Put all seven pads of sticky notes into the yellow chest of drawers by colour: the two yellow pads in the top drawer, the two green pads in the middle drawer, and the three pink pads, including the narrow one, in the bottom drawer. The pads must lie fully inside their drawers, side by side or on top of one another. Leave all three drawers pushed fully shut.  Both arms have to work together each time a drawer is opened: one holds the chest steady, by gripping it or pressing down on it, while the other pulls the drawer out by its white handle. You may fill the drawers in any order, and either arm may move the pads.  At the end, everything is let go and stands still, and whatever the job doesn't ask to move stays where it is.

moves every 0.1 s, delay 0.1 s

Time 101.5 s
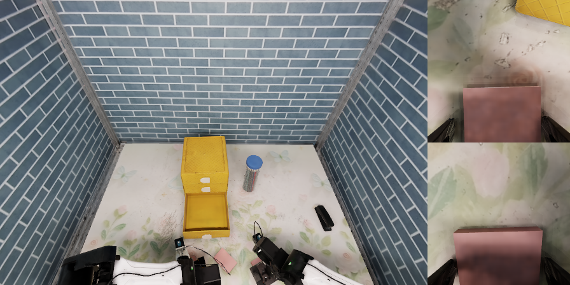C547 R547722294489597522590500544093 L474723292490592537595498530093

L503502501
L503502501
L503502500
L503502500
L503502500
L503502500
L502502500
L502502500
L502502500
R501500499500500500472 L502502500499499499472
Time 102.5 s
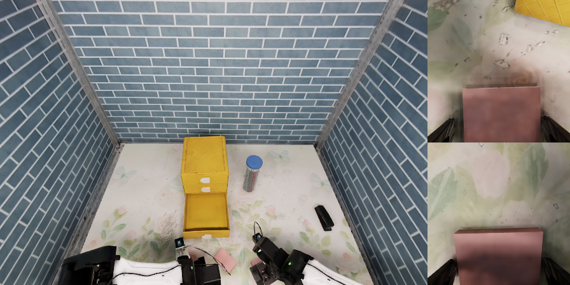C547 R547722294489597522590500544093 L474723292490592537595498530093

R501500499500500500472 L502502500500499499472
R501500500500500499485 L503502499499499499484
R501500500500500499491 L503502498499500499491
R501500500500500499491 L502502498499500499491
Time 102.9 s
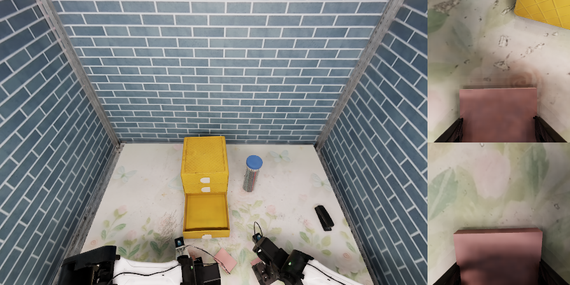C547 R546722294489597522590500544074 L474723293490592538595498530075

R501500500500500499491 L502502498499500499491
R503491499 L501492498
R504482497499500498490 L499483498498499500490
R503466498 L500468498
R500453501 L501453498
R496451504502500502490 L503449497
R498456503 L500453497499500499490
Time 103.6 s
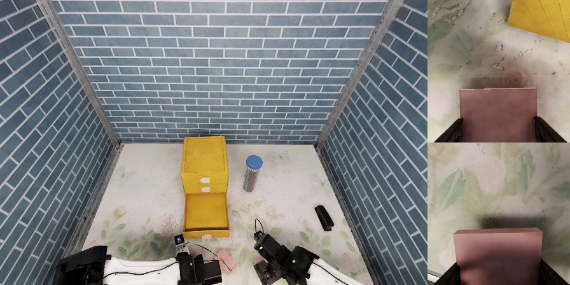C547 R547713294490597521590500544074 L476716294492592538595495531075

R501473500 L494470495
R502485499 L492482494498501503490
R501492499 L493488495498500502490
R499493501 L496490496
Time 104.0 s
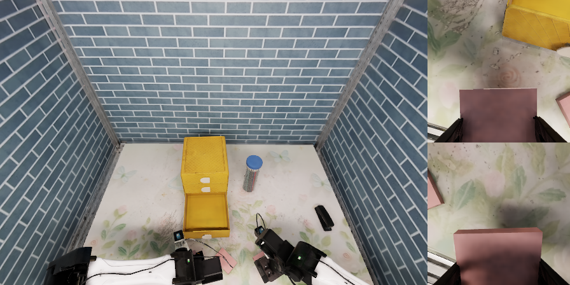C547 R547706294490597521590500544074 L476709294492592538595495531075

R497492503 L499490496
R496492504502500503490 L500490496
R496492504502500503490 L500490497
R496494502502500502490 L500493498
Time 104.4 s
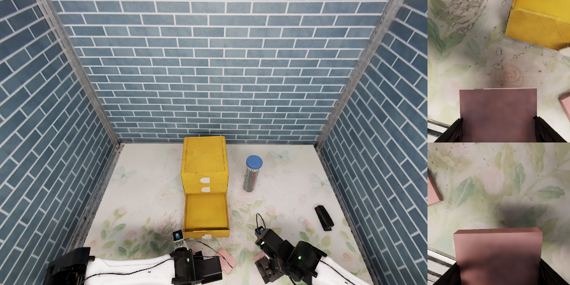C547 R547705294490597521590499544074 L475707293491592537595497531075

R497496502 L500497498
R499499501
hold
hold
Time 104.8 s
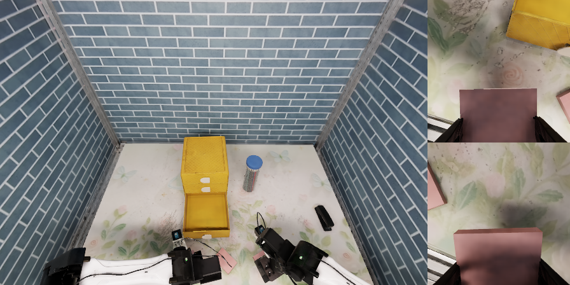C547 R546704294489597522590500545074 L475706293492593536595496531075

hold
L504492512501506503490
L507483524502511505490
L506484522502511505490
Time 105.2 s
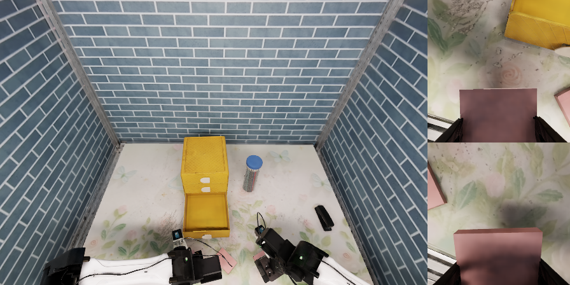C547 R546704294489597522590500545074 L476704294493593537595496530075

L505485527503511506490
L505486531504512506490
L509482539505512505490
L508485533505510505490
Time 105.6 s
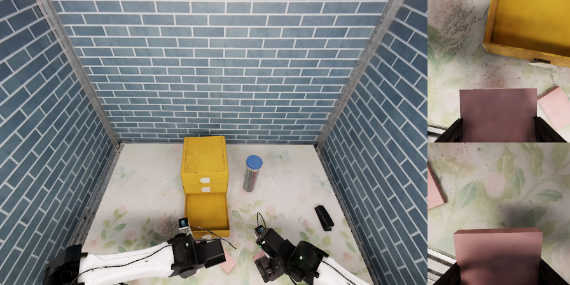C547 R546704294489597522590500545074 L480698301495592538597496522075

L510489535505511504490
L511493538504510504490
L514492546505510502490
L514493539505509501490
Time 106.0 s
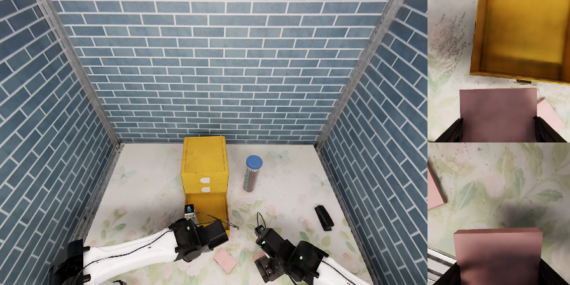C547 R546704294489597522590500545074 L483694311496592540599497516075

L516498539505509500490
L517502541504508500490
L519505548504508499490
L521513548504508498490
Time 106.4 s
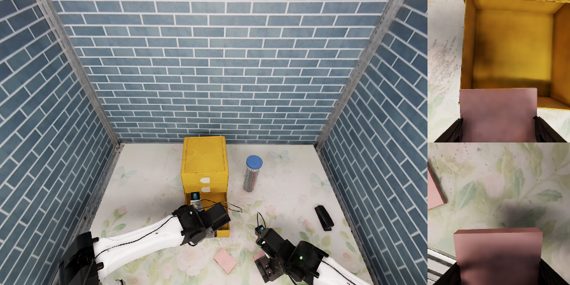C547 R546704294489597522590500544074 L486693321498591542599497511075

L521519544504508497490
L519519534503507497490
L517526528502506496490
L516531525502505496490
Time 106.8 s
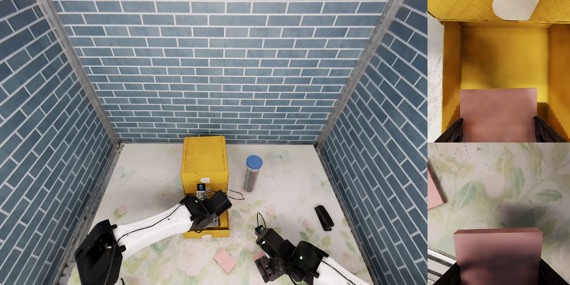C547 R546704294489597522590500544074 L490699333500590543600497506075

L513530521502504497490
L508537516500503499490
L505539513
L502539509500502500490
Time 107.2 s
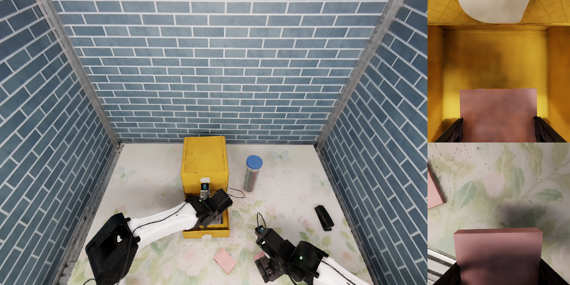C547 R547704294490597522590500544074 L493707338502590543600495504075

L499537505500501500490
L499527503500501500514
L499518503500501500513
L500511505501501500510
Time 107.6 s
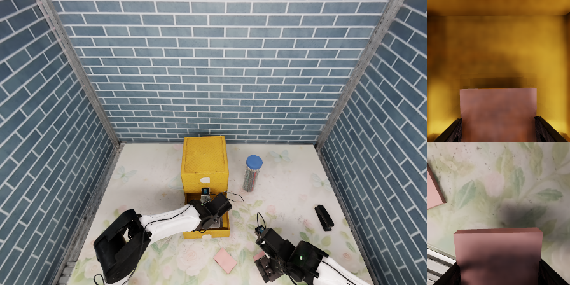C547 R547704294490597522590500544074 L492715338501591541600497504081

L499510504
L498510503
L498510503
L495503500499501502500
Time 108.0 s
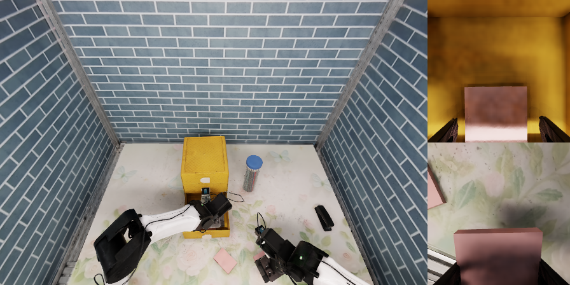C547 R547704294490597522590500544074 L493715338502591541600496504086

L492496498499501503500
L491484493500501504500
L492470490502501503500
L494456488506502501500
L497446487510503499500
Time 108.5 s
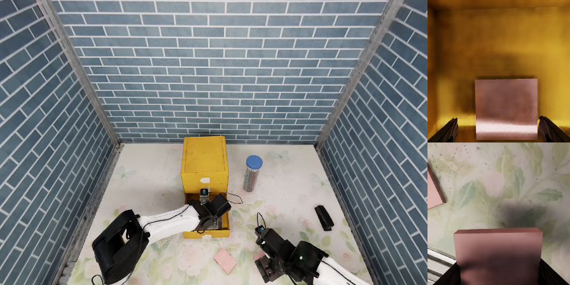C547 R547704294490597522590500544074 L490713335498592539600500503086

L497452490510503499500
R490495509502503501490 L488461485511503500507
R480490518503507503490 L479468481511504500507
R479489519503507503490 L479477483509503501500
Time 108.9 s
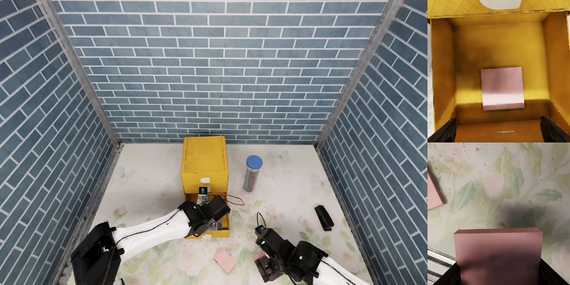C547 R546704295490597522590500543074 L489700330503589546600497498091

R471483525505508504490 L475483481509503501500
R467480527506508504490 L473489481509504501500
R464478529506509504490 L468494476509505502500
R463478530506509504490 L468493477510505500500
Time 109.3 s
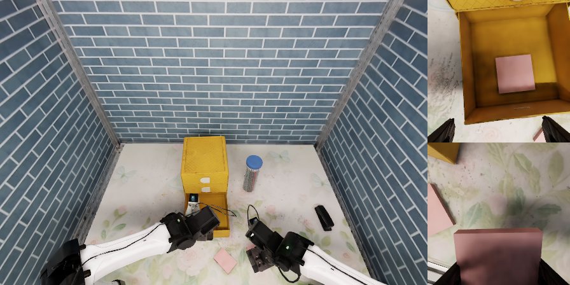C547 R539702301491597525593499536074 L481696322506586551600497494093

R464479530505510503490 L469495479510504500500
R465481529505509503490 L468500479510504500500
R463482529505509503490 L470502481509504501500
R463484529505509502490 L471503483508503501500
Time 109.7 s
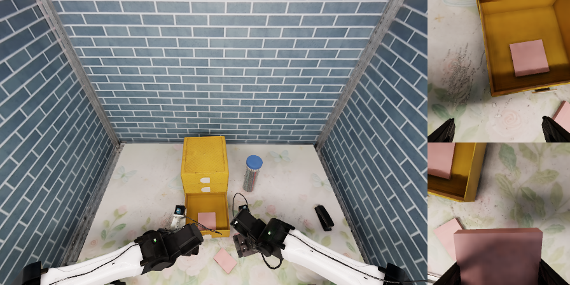C547 R529697311492595529596500528074 L470696313510582556599496488093

R464485528505509502490 L474502486508502501500
R463487529505510502490 L478503489507502501500
R463490528505510501490 L482503491506501501500
R463491528504509501490 L485502494505500501500
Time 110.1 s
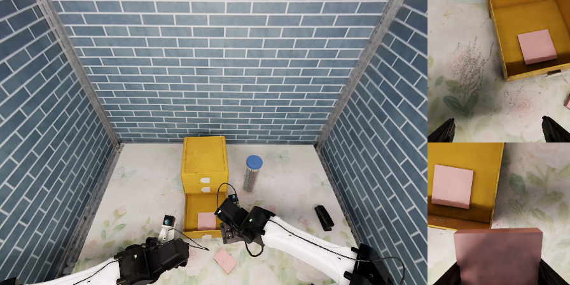C547 R517693320493594533598500519074 L463697307513579559598496483093

R464495527504509501490 L489501497504499501500
R465499526504509501490 L492501501503499501500
R465501525504508501490 L495500502503498501500
R465509523503507501490 L496500503503498501500
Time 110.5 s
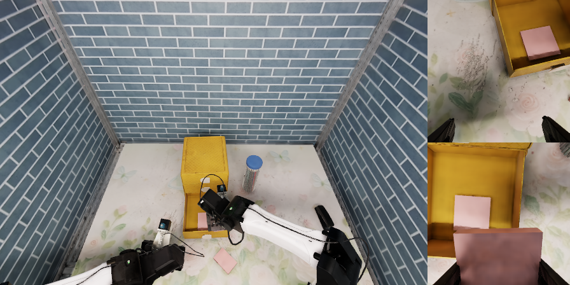C547 R506693329495593537599502511074 L461697306514579560598496482093

R465516522502506501490 L497500503503499501500
R472516518502505501490 L497500503503499501500
R475523515502504501490 L498500503
R477528513502503501490 L500499502
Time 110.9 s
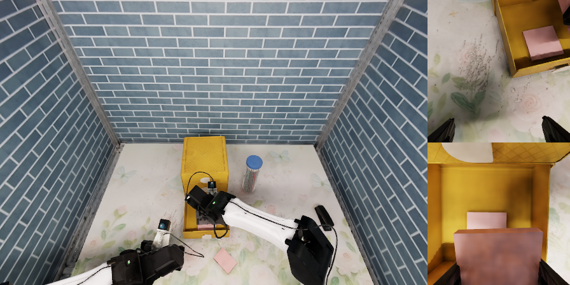C547 R497698335497593538600502505074 L460697306512578561598498483093

R481522511502503501490 L501498502
R482522510 L501499501
R484520509
R488520507502501501490
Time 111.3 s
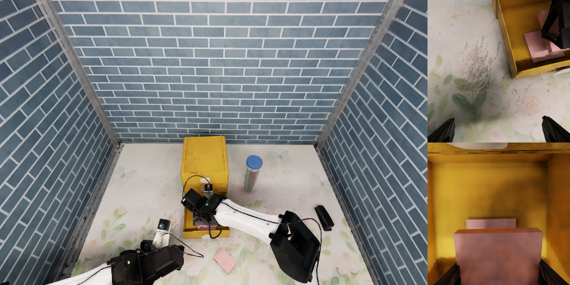C547 R494707337498593537600501502074 L459697306512577562599498483093

R492524504
R497520501500500499514
R501517499500500497513
R500511499500500497510
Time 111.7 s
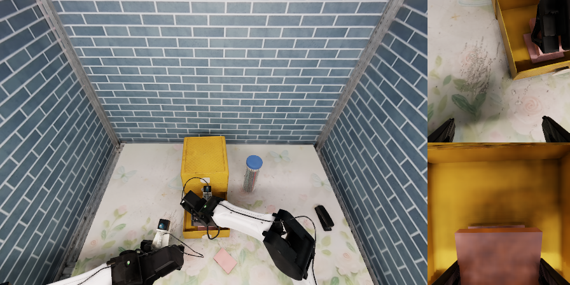C547 R492711339497592538600503502081 L460697306513577563599498483093

R500510499
R501510498
R501510498
R503503496499499496500
R506496495498499495500
R507482490499497495500
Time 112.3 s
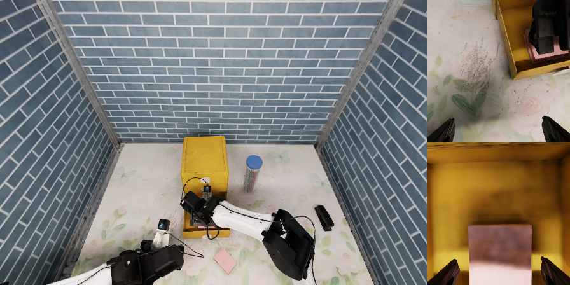C547 R492712339497592538600502502086 L460697306513577563599498483093

R505468487501495496500
R504456482504491499500
R504445479507487502500
R504451483507488503500
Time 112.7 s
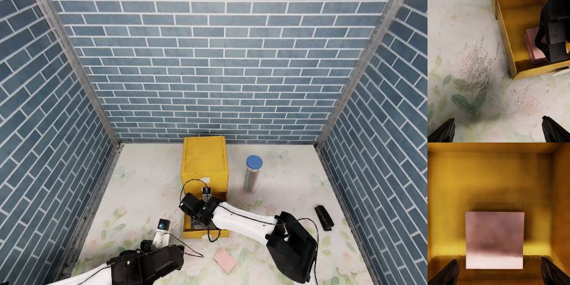C547 R493707334498593538600499506086 L460697306513577563599498483093

R512463478506484501493
R518475473506481500493
R517484476504482498500
R512486473505481501500
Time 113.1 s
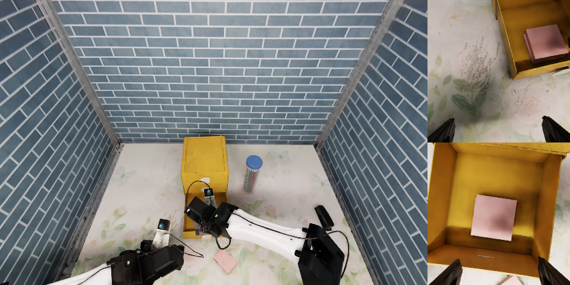C547 R498696326492590542598500519080 L460697306513577563599498483093

R509489472505480504500
R510497472503482502500
R508500471503482503500
R505503471503481505500
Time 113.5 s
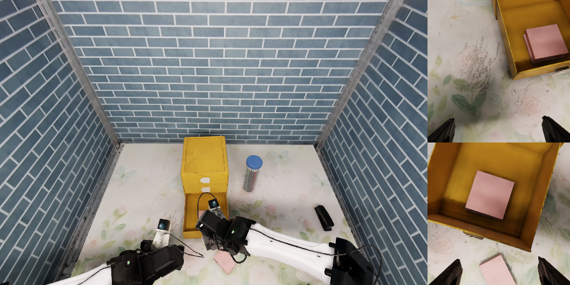C547 R504695317485589543594499535080 L460697306513577563599498483093

R506506471502482504500
R506509471502481504500
R503511474502481505500
R504513475502482504500
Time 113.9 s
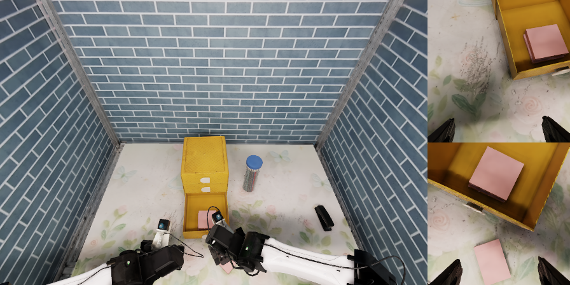C547 R509700308478588542587498549080 L460697306513577563599498483093

R502512478501483504500
R497508483501485505500
R496506485501487505500
R496504487501488505500
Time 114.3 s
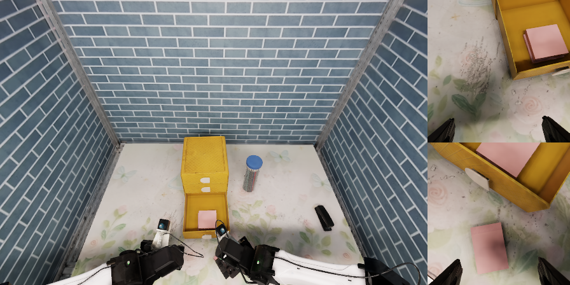C547 R513706302473588539580498560080 L460697306513577563599498483093

R495501489501490505500
R495500491501491504500
R495500491500492504500
R496501491500493503500
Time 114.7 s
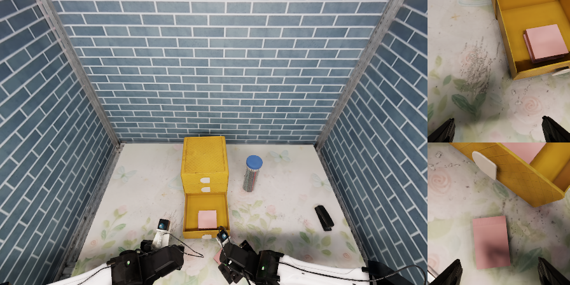C547 R514708299470587538576498565080 L460697306513577563599498483093

R497501491500493503500
R497501491500493503500
R496499493500494503500
R495498495499495503500
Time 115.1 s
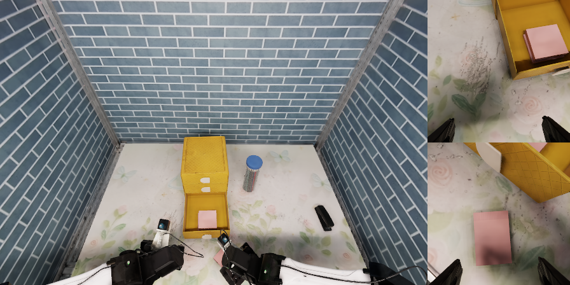C547 R515710297469587537574498567080 L460697306513577563599498483093

R493496496499495503500
R494496496499496503500
R494496497499496503500
R495496497500497503500
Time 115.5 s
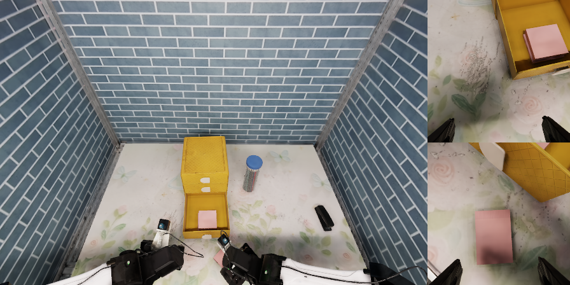C547 R515710297468587537573498568080 L460697306513577562599497483093

R495496497500497502500
R497498498
R498499498
hold
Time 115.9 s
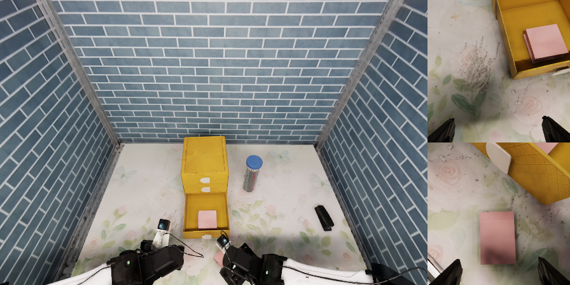C547 R514710296465587536571500570080 L460697306513577562599497483093

hold
hold
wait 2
R495507504500500501500
R490514506501500502500
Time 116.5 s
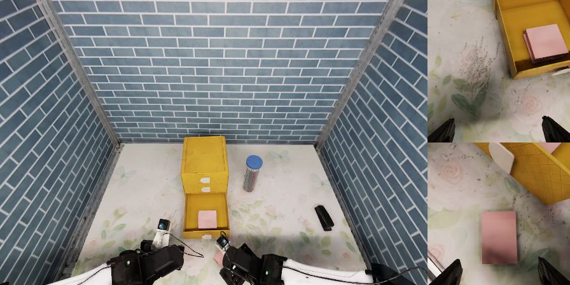C547 R513710296464586535571500571080 L460697306513577562599498483093

R491515506
R494519506
R494517506
R494517506
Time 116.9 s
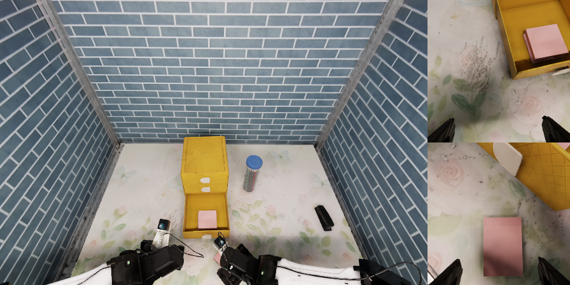C547 R511713297463586536570500571080 L460697306513577562599498483093

R496516506
R498514505
R500513506
R501513505499501499500
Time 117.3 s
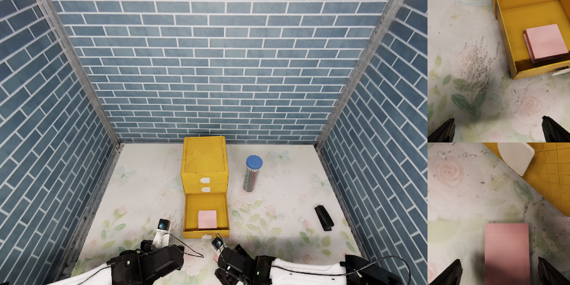C547 R509717297462585536569501572080 L460697306513577562599498483093

R502514505
R502514505
R503511505
R504509504
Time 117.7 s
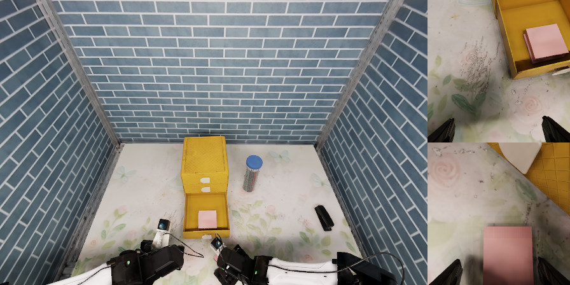C547 R508720298462586535569501572080 L460697306513577562599498483093

R503506503
R504506503
R505507502499501497500
R505507502499501497500
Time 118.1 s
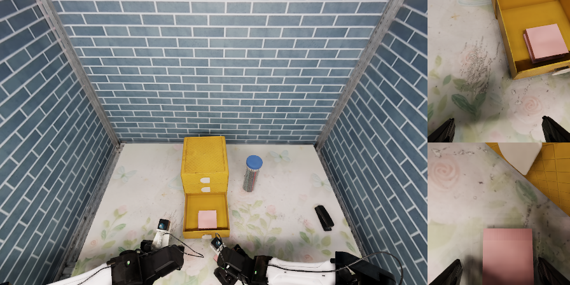C547 R508720298462585535569501572080 L460697306513577562599498483093

R505506502
R503503501
R502502501
R502501500
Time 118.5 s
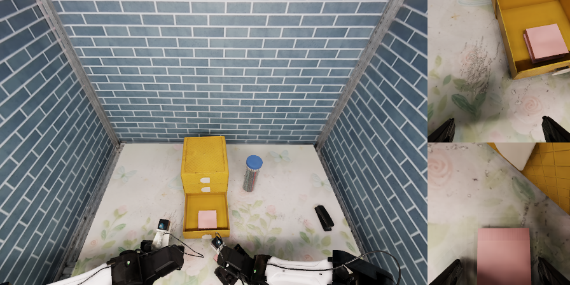C547 R509721299463586535570501572080 L460697306513577562599498483093

R501501500
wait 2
R501501500500501500460
R501501500500501500460
R501501500500500500479
